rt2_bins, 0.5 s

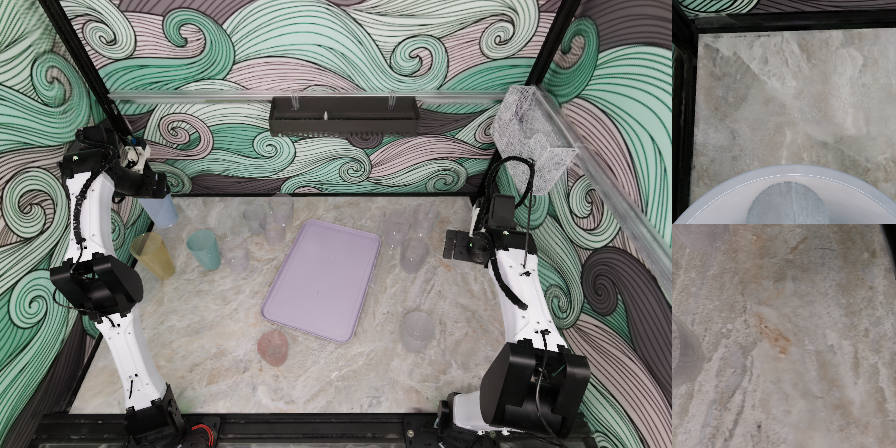R 360 -380 201, 56 -12 -82, -21 -98 1, 96. L 527 439 249, 58 1 -81, -1 -100 -2, 81. Camera -129 -58 877, 65 0 -76, 0 -100 -1

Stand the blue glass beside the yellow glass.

0 128 128 128 128 128 128 0 135 144 78 127 129 135 78
